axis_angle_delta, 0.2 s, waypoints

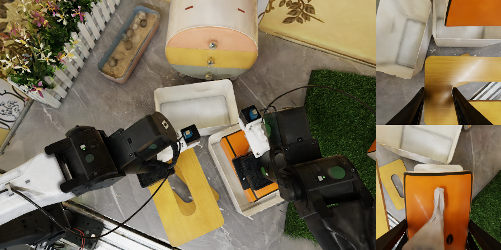R 305 -81 165, 21 21 -96, 71 -70 0, 78. L 238 104 151, 28 -27 -92, -70 -71 0, 50. Camera 162 13 742, 27 12 -96, 37 -93 -1

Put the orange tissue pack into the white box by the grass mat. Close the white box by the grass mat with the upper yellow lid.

right position: -0.2 -0.1 -3.8; rotation: -0.52 0.56 -0.65 0.4; gripper: 7.1
left gripper: 4.4
